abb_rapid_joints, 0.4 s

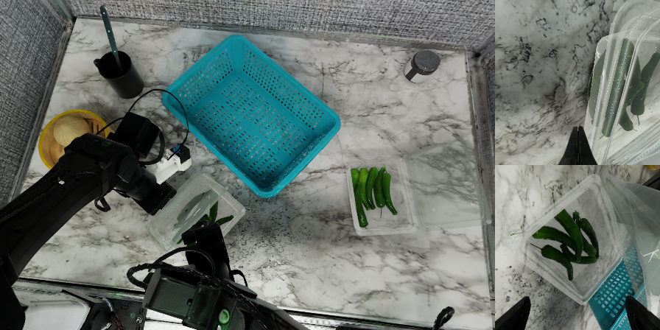R joints 76 102 75 -39 25 -41, 166 81 112, 50 26 -82, 77 30 57, 91. L joints -14 97 61 -57 17 19, 253 193 52, -11 -28 -95, -52 -80 29, 0. Camera 148 -3 756, 28 3 -96, 11 -99 0
T_ROB_R: MoveAbsJ [76.3,102.1,75.1,-38.7,25.4,-41.0], vmax, fine, tool0;
T_ROB_R: g_MoveTo 91.3;
T_ROB_L: MoveAbsJ [-13.8,96.5,60.6,-57.0,17.2,19.2], vmax, fine, tool0;
T_ROB_L: g_MoveTo 0.0;

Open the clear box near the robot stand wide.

T_ROB_R: MoveAbsJ [76.3,100.5,75.3,-38.4,25.9,-40.7], vmax, fine, tool0;
T_ROB_R: g_MoveTo 92.4;
